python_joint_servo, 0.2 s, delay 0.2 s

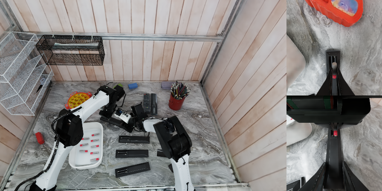R joints 30 123 70 5 -29 -29, 402 17 20, 27 72 -64, 94 -35 1, 40. L joints -30 144 131 -79 -16 -100, 440 109 42, 11 26 -96, 94 -35 2, 9. Camera -86 -97 879, 64 -1 -77, 2 -100 3
right.servo_j([0.519, 2.141, 1.221, 0.095, -0.509, -0.505])
right.gripper.move(0.040)
left.servo_j([-0.515, 2.513, 2.292, -1.383, -0.277, -1.738])
left.gripper.move(0.009)

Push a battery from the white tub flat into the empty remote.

right.gripper.move(0.028)
left.servo_j([-0.516, 2.518, 2.296, -1.379, -0.303, -1.740])
left.gripper.move(0.000)
